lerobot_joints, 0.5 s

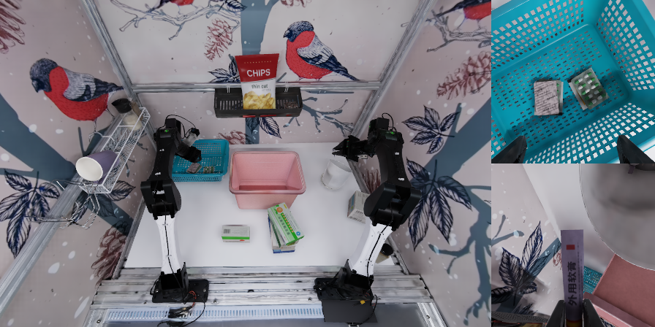R joints -17 121 126 -67 -38 84, 498 -349 238, 52 49 -70, -85 19 -50, 14. L joints 7 135 140 -70 15 32, 543 317 168, 40 -22 -89, -48 -88 -1, 77. Camera -122 61 886, 65 0 -76, -1 -100 0
{"right_j1.pos": -16.7, "right_j2.pos": 121.5, "right_j3.pos": 125.8, "right_j4.pos": -67.2, "right_j5.pos": -37.6, "right_j6.pos": 84.5, "right_grip.pos": 16, "left_j1.pos": 7.1, "left_j2.pos": 135.2, "left_j3.pos": 139.7, "left_j4.pos": -70.4, "left_j5.pos": 15.3, "left_j6.pos": 31.8, "left_grip.pos": 88}

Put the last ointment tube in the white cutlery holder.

{"right_j1.pos": -19.8, "right_j2.pos": 127.1, "right_j3.pos": 134.1, "right_j4.pos": -70.9, "right_j5.pos": -35.5, "right_j6.pos": 103.8, "right_grip.pos": 12, "left_j1.pos": 7.1, "left_j2.pos": 135.2, "left_j3.pos": 139.7, "left_j4.pos": -70.4, "left_j5.pos": 15.3, "left_j6.pos": 31.8, "left_grip.pos": 88}
